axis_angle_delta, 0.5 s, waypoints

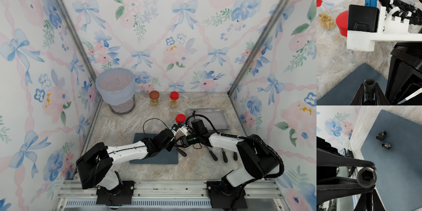R 218 -29 104, -11 89 -44, 45 -35 -82, 10. L 252 -13 127, 58 -50 -65, -69 -72 -7, 15. Camera -117 74 901, 63 0 -78, 0 -100 1

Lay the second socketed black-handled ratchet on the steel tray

right rotation: -0.48 0.87 0.00 0.1; gripper: 0.0
left position: -0.1 0.2 -0.3; rotation: -0.47 -0.69 0.55 0.3; gripper: 0.0
